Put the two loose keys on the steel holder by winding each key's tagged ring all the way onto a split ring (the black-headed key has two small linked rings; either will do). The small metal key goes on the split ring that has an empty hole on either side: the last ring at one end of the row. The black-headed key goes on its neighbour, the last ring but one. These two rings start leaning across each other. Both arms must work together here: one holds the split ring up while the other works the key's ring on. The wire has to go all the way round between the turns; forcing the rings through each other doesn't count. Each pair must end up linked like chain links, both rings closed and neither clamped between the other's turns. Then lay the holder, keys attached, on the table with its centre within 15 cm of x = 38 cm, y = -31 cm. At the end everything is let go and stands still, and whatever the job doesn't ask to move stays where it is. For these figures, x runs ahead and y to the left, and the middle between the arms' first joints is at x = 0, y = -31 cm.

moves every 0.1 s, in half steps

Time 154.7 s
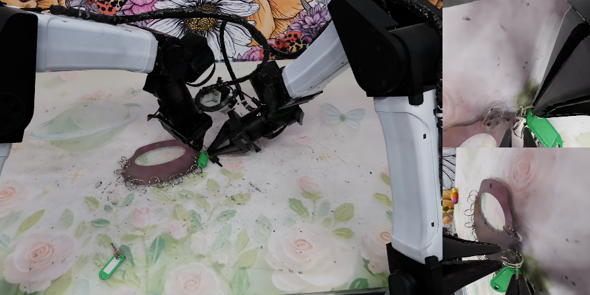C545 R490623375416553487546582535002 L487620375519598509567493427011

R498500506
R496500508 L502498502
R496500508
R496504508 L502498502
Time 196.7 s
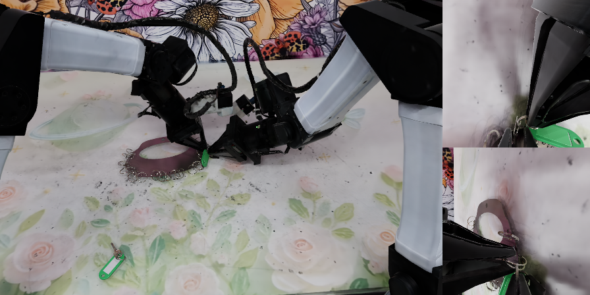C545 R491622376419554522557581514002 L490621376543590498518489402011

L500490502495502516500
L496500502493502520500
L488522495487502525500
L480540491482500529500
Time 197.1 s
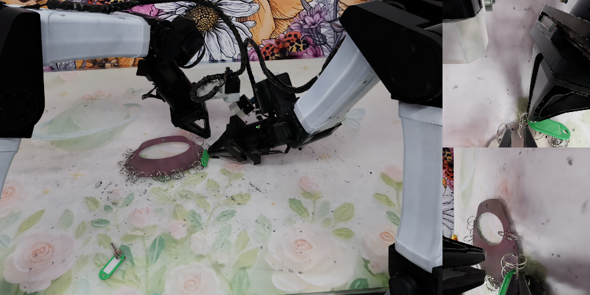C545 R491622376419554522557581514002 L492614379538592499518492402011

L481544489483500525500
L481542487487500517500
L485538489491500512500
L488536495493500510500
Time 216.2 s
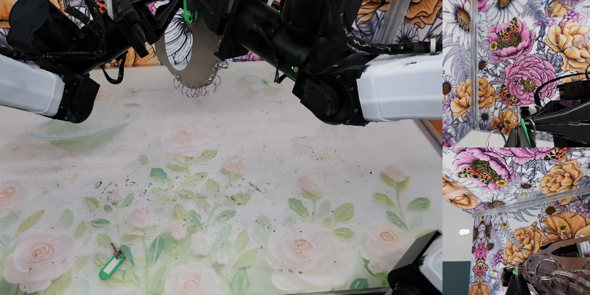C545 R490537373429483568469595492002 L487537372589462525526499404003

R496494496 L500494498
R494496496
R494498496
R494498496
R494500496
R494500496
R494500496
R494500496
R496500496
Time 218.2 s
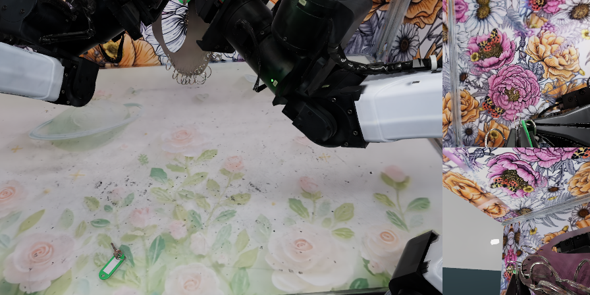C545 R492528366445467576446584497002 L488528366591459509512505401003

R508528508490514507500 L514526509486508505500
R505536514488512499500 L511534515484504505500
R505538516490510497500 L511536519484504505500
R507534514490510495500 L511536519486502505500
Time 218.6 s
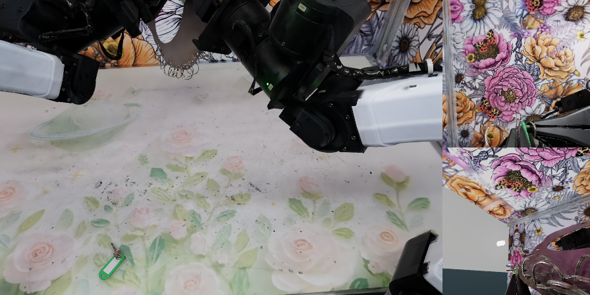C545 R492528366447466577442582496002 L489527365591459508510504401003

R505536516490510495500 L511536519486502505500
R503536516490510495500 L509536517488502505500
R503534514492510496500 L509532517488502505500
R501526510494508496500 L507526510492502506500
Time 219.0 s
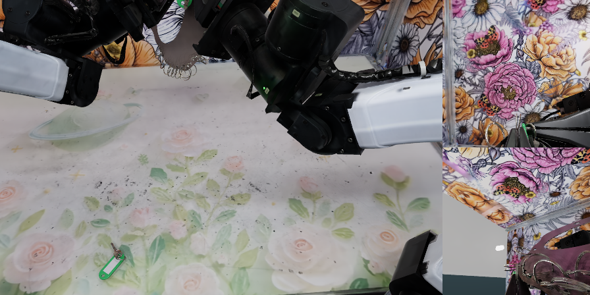C545 R492531367449468580443582496002 L489530367591460509510501400002

R500518504496504496500 L504516506494500504500
R500512502 L504510502
R500512502 L504510502
R498510502 L502508502
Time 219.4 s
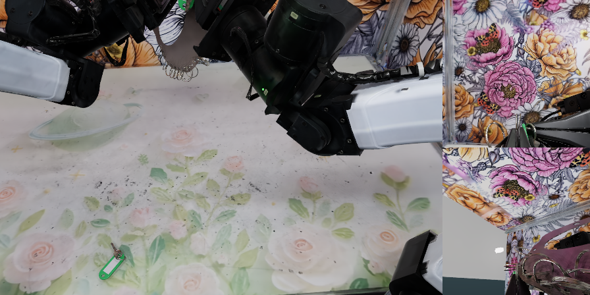C545 R492532368450469581443582496002 L490531368591461509509499400002

R498510500 L502508500
R496508500 L500506500
R496506500 L500504500
R496504498
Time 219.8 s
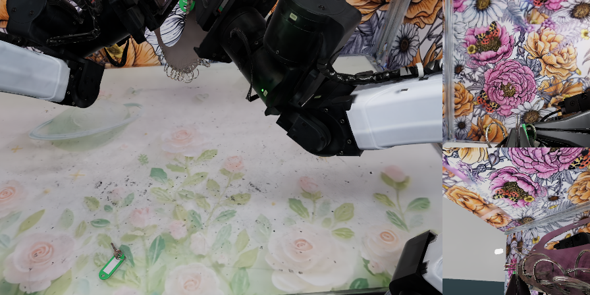C545 R493532368450470581443582496002 L490531368592461509509498400002

R496504498
R496504498
R496502498
R496500498
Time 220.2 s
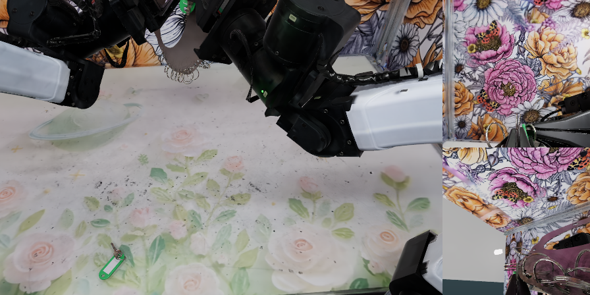C545 R493533368450470581444583495002 L490532368592462509509498400002

R496500498
R496500498
R496500498
R496500498
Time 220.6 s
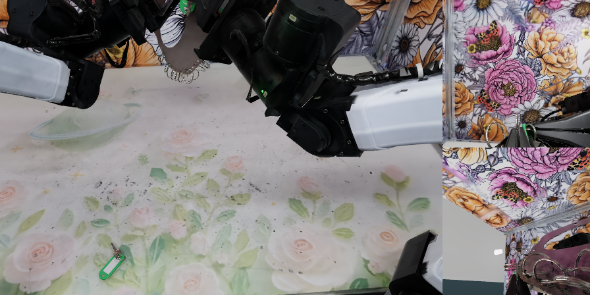C545 R493533368450470582444583495002 L490532368592462509510498400002

R496500498
R496500498
R496500498
R496500498
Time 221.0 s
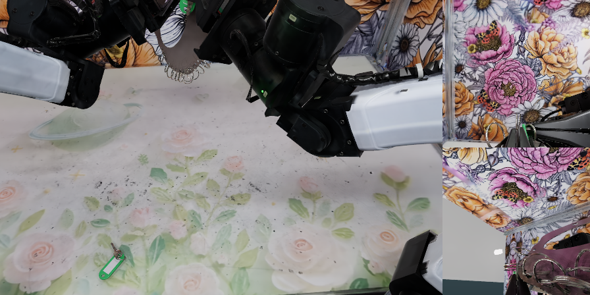C545 R493533368450470582444583495002 L490532368592462509510498400002

R496500498
R496500498
R496500498
R496500498
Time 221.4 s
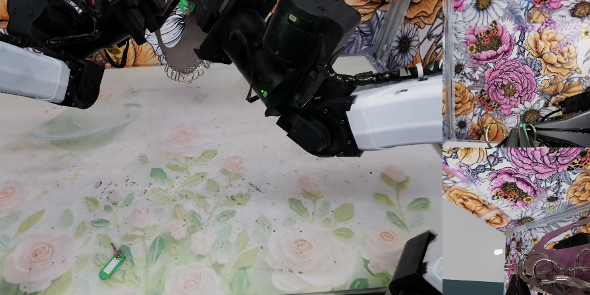C545 R493533368450470582444583495002 L490532368592462510510498400002

R496500498
R496500498
R496500498
R496500498
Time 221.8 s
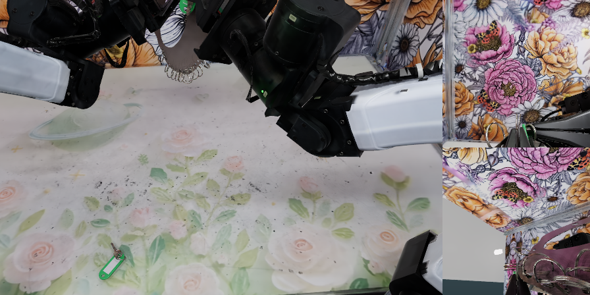C545 R493533368450470582444583495002 L490532368592462510510498400002

R496500498
R496500498
R496500498
R496500498
R496500498
R496500498
R496500498
R496500498
R496500498
R496500498
R496500498
R496500498
R496500498
R496500498
R496500498
R496500500
R496500500
R496500502
R496500502
R496500504
R496500504
R496498504
R496498504
R496496504
R498496504
R498494502
R498496502
R498496504
R496496504
R496496504
R498496504
R498494502
R498496502
R496496504
R496498506
R496496506
R496494506
R496490508
R496490508
R496490506
R498490506
R498490506
R498490506
R498490506
R498490506
R498490506
R498490506
R498490506
R498490506
R498490506
R498490506
R496490506 L500500498
R496490504 L500502496
R496488504504496500500 L500502496502502502500
R494488504 L500502496
R494488504 L502500496
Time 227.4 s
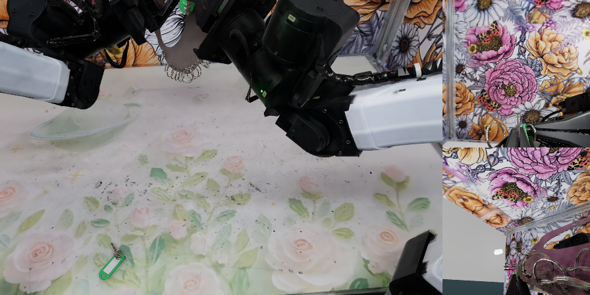C545 R492533368450470581444582496002 L490532368592461510510498401002

R494488504 L502500496
R496486502 L502502494
R496488502 L502502494
R494488502 L502502494
R494490504 L502500494
R494488504 L502500494
R496488502 L502502494
R496488502 L502502496
R496488502 L502502494
R494488504 L502502494
R494490504 L502502496
R494488504 L502500494
R496488502 L502500494
R496488500502498500500 L502500496
R496488498500502500500 L502500496
R496490496498504500500
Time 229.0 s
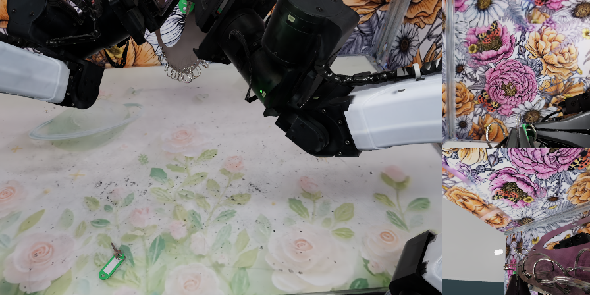C545 R492533368451470582443582496002 L490532368592462510510498401002

R496494496496506498500
R496496496494508498500 L500500498500502500500
R496498494494508496500
R496498496494508496500
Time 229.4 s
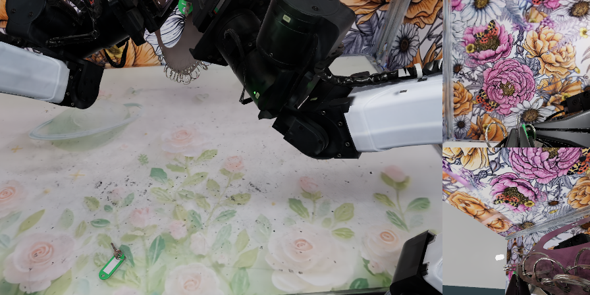C545 R492533367454472585442582496002 L490532367592462508508499400002

R494498498494508496500 L500498504
R494498500494506496500 L500498506
R494498500494506496500 L500498506
R492498500496506496500 L500498508
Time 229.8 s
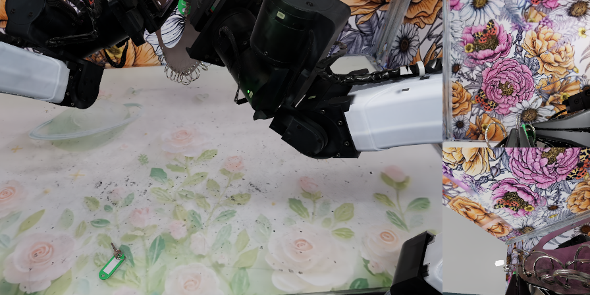C545 R492533367458475587442582496002 L490532367592462508508499400002

R492498500496506496500 L500498508
R492498502496504496500 L500498506
R492498502 L500498508
R492498502 L500498508
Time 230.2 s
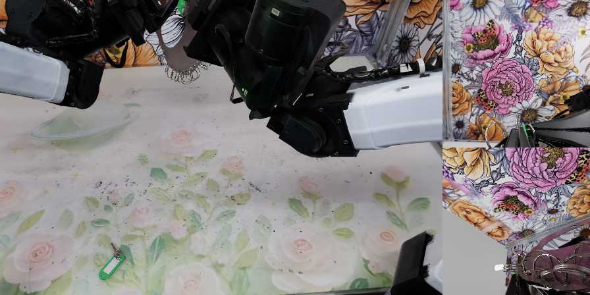C545 R492533367460476588443582496002 L490532367592462508508499400002

R492498500 L500498506
R492498500 L500500506
R492498500 L500500506
R492498500 L500500506
R492498500 L500500506
R492498500 L500500506
R492498500 L500500506
R492500500 L500500506
R492500500 L500500506
R492500500 L500502506
R492500500 L500502506
R492502500 L500502506
R492502500 L500502506
R494496496506492496500 L500496500
R494490492510486497500 L500492496498500500500
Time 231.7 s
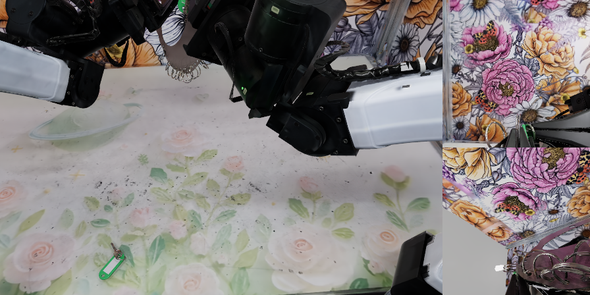C545 R493532367460476589443582496002 L490531367592462508508499400002

R495484488516478499500 L498488492498502500500
R495480482520472499500 L499484486498504500500
R493474476522474505500 L497478478500508500500
R494468470521476511500 L498474472502510500500
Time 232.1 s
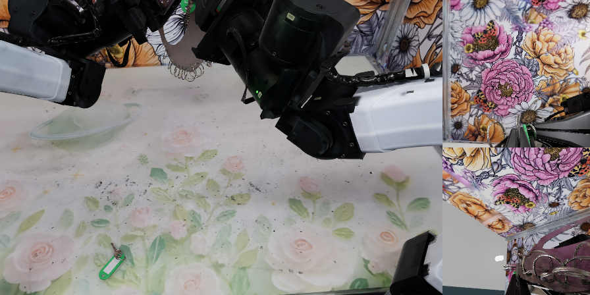C545 R494532367455471584443582497002 L491531367592461508507497400002

R492464466523476513500 L496470466502510500500
R490464461523474513500 L494468462504510500500
R490462459525474515500 L492466460504510502500
R488464459523474513500 L492468460504510502500
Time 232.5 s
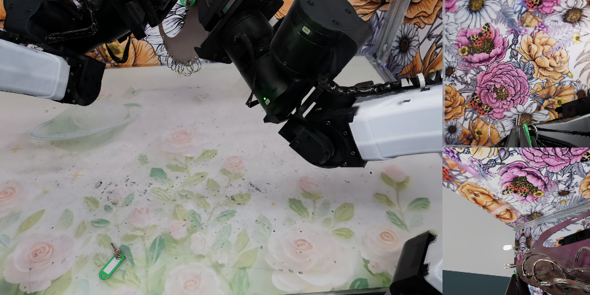C545 R494529364452462579437578500002 L491528364592460505504498400002

R488466459523476513500 L492472460504512504500
R490470461523476513500 L494476462502512504500
R490472461523478513500 L496478462502512504500
R490472461525478513500 L496476462502512504500
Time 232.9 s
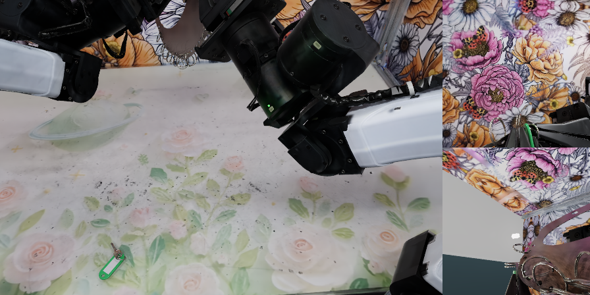C545 R494526360451452573432574503002 L491525361591460502501498400002

R490470459525478511500 L496476460502512504500
R490472459525478511500 L496476460502512504500
R490476465520480507500 L498482466502510506500
R489484473516484503500 L498490472502510506500
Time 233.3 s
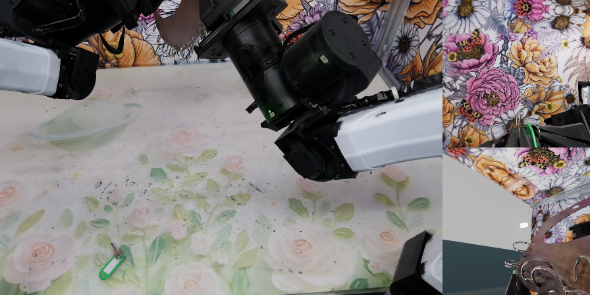C545 R494523357451443566428569505002 L491522358591459499499499400002

R489488479510486501500 L497496478502508506500
R491494483508488498500 L497500482500508508500
R491496485506488498500 L497502484500506508500
R491496485506490496500 L497502484500506508500
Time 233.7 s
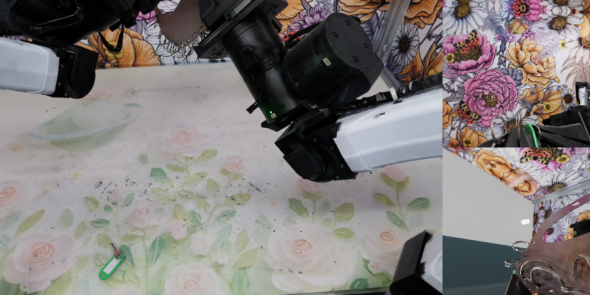C545 R494522356450441564427568506002 L491521357591459498497499400002

R491496489506490496500 L499504488500506508500
R490500493504492496500 L498506492500504506500
R492502496502494496500 L500510494498504506500
R494504498 L502510496
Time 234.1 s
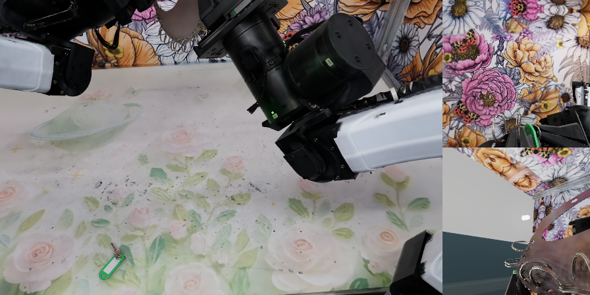C545 R493521355449440561427568505002 L490520356592460497496500400002

R494504500 L502510498
R494504502 L502510500
R494502502 L502510500
R494502502 L502510500
R496502502 L502508500
R496502502 L502508500
R496502502 L502508500
R496502502 L502508500
R496500502 L502506500
R496500502 L502506500
R496500502 L502506500
R496500502 L502506500
R496500502 L502506500
R496500502 L502506500
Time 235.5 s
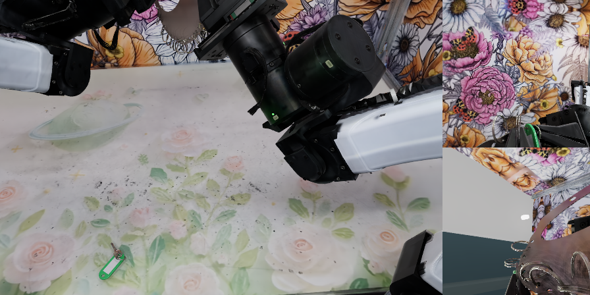C545 R493522355448440561427568505002 L490521356592461496496499400002

R496500502 L502506500
R496500502 L502506500
R496498502 L502506500
R496498502 L502506500
R494498502 L504504498
R494500502 L504506498
R494500504 L504504496
R492498504 L504506496
R492498504 L504504494
R492498504 L506504494
R492496504 L506502494
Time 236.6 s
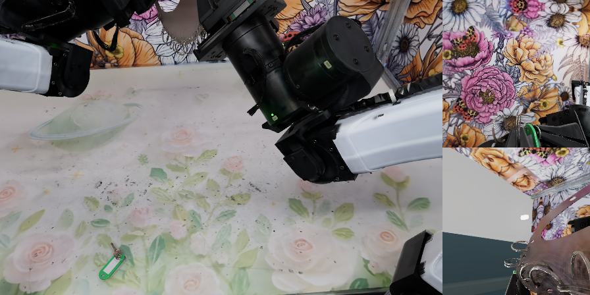C545 R493522355448441561427568505002 L490521356592461497496498400002

R492496504 L506502494
R492496504 L506502494
R492496504 L506502494
R494496504 L506502494
R494496504 L506502494
R492496504 L506502492
R492496504 L506502492
R494496504 L506502494
R494496504 L506502492
R494496504 L506502492
R494496504 L506502492
R494496504 L506502492
R494496504 L506502492
R494496506 L506502492
R494498508 L506502492
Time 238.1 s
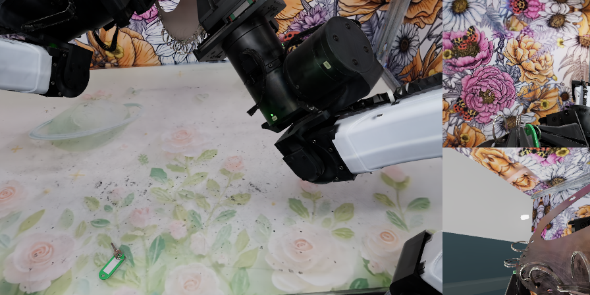C545 R493522355448440561427568505002 L490521356592461497496498400002

R494498508 L507502490
R495498510 L507502490
R495496510 L507500488
R496496508 L507500486
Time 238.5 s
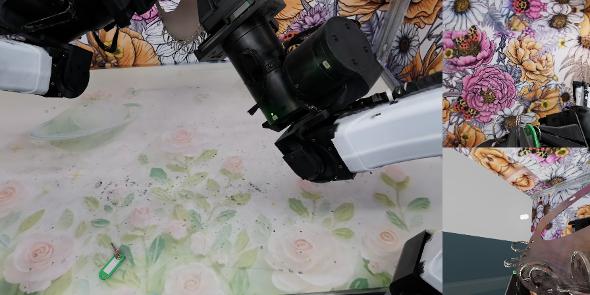C545 R493523355447441561428569505002 L490521356592461498497496400002

R496496508 L507500486
R496496506 L507498486506502500500
R496496506 L507498486506502500500
R496494506 L507498486506504500500
R496496506 L507498486506504500500
R496496506 L507498486506504500500
R496496506 L507498486506504500500
R496496506 L507498486506504500500
R496496506 L507498486506502500500
R496496506 L507498486506502500500
R496496506 L507498486506504500500
R496496506 L507498486506504500500
R496496504 L507498488506504500500
R498496502 L507498490506504500500
R498496500 L504498492506504500500
R498496496 L504498494506504500500
R498496496 L504498492506504500500
R498496498 L504498494506502500500
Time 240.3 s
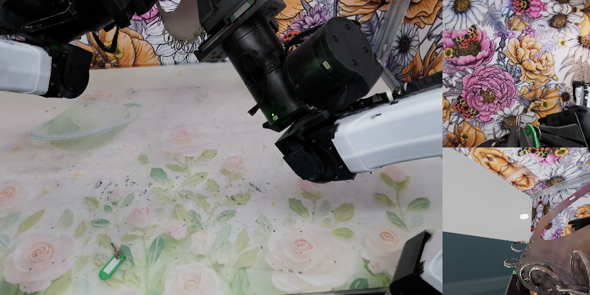C545 R493523355447441561428569504002 L490522356592461498497496400002

R498496498 L504498494506502500500
R498496498 L504498494506502500500
R498496498 L504498494
R498496498 L504498494
R498496498 L504498494
R498496498 L504498494
R498496498 L504498494
R498494498 L504498494
R498494498 L504498494
R498494500 L504498494
R498494500 L504498494
R498494498500500500510 L504498494
R498494498500500500510 L504498494
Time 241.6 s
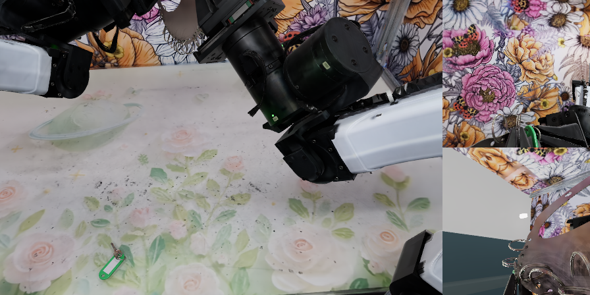C545 R491524354445442559429570503007 L490522356592462498496496400002

R500494500500500500507 L504496496
R519486511500508506500 L502496498
R541466516503516516500 L496498504
R549452513505518522500 L493502510
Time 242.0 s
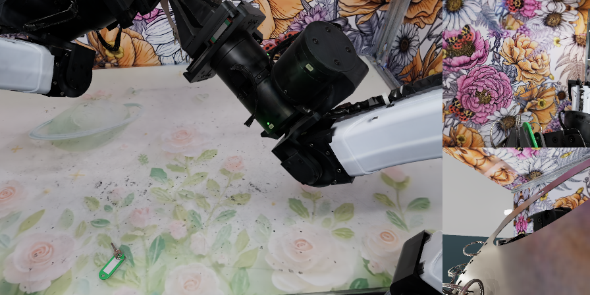C545 R486529354436449558436577496010 L492521354592462495494499400002

R550454505507516522500 L493504512
R548458495507512522500 L493504512
R543462488509510521500 L495504512
R539472482507506516500 L495504510
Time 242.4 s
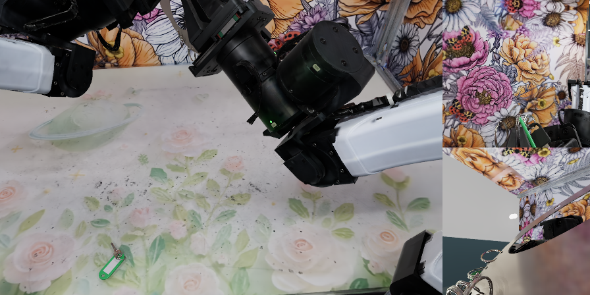C545 R489528355441448561433574499010 L492521354592461494494500400002

R535478480507506514500 L495504510
R533478480507504514500 L496502508
R529472482509504515500 L498502506
R525470485509504513500
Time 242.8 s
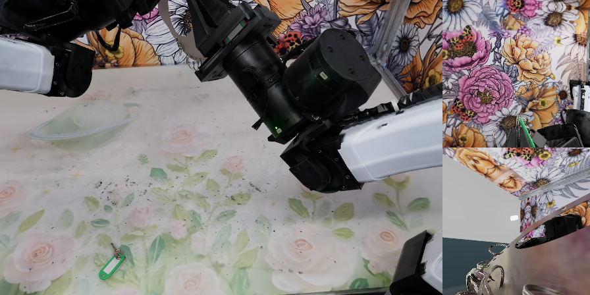C545 R491529354442447562433574499010 L491521355592462495495499400002

R523470485509502513500
R523470485509502513500
R521470483509502513500
R519472485507502512500
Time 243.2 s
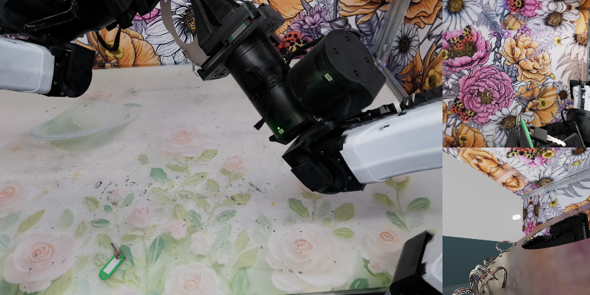C545 R493528354443445561431572501010 L491521355592462495495499400002

R515478491506502508500
R510484495506502506500
R504492496
hold
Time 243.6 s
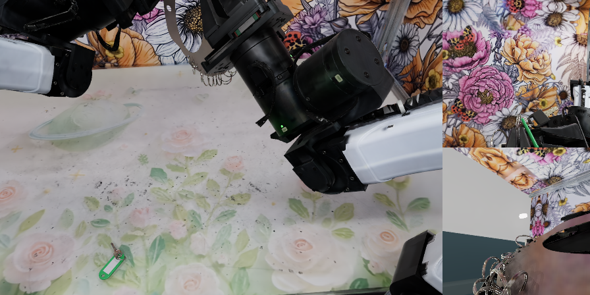C545 R495525353446441561428569504010 L491521355592461495495499400002

R496504502
R496504502
R496504502
R496504502
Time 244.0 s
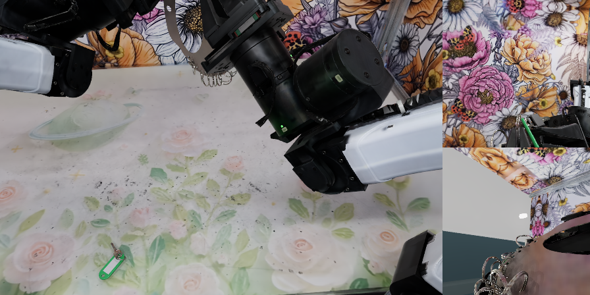C545 R495525352446441560428569504010 L491521355592461495495499400002

R496504502
R496504502
R496504502
R496504502
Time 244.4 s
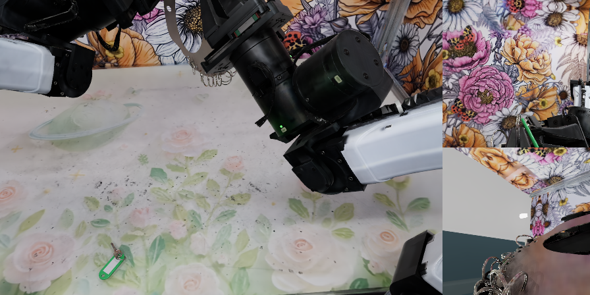C545 R495525353447441560428569504010 L491521355592461495495499400002

R496504502
R498502502
hold
hold
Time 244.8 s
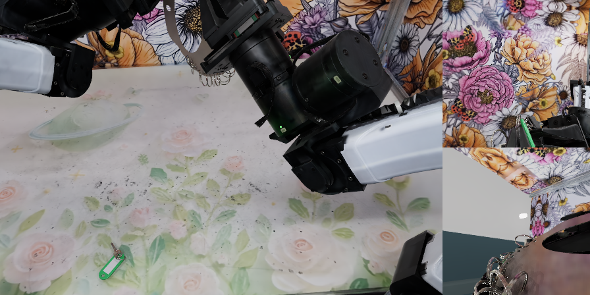C545 R495525353447441560428569504010 L491521355592461495495499400002

hold
hold
R504508494
R511516487
R511512487499496484500
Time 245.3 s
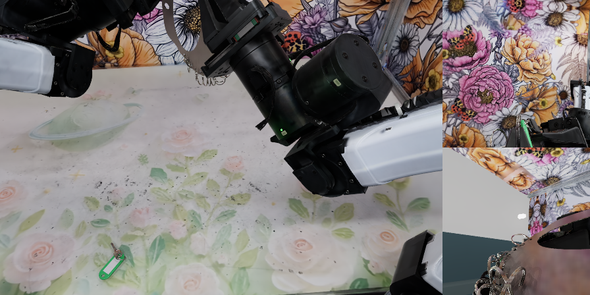C545 R494527352445443561429571503010 L491521355592462496495499400002

R511502489500492472500
R509488488502488460500
R498496492503486452500
R484504497501482446500
